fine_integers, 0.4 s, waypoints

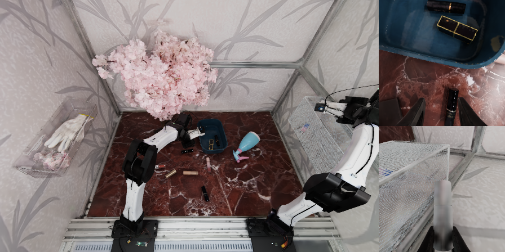R 378 -562 421, 81 -30 -50, 51 -4 86, 21. L 427 44 81, 26 -42 -87, -93 -33 -12, 42. Camera -107 69 889, 63 -1 -78, -1 -100 1
37754,-56167,42072,16832,13566,6363,2136,42669,4360,8063,23199,-16889,6975,4155

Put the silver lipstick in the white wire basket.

37035,-56598,35657,19003,15799,3633,0,41521,3983,4940,21679,-18119,5946,4178
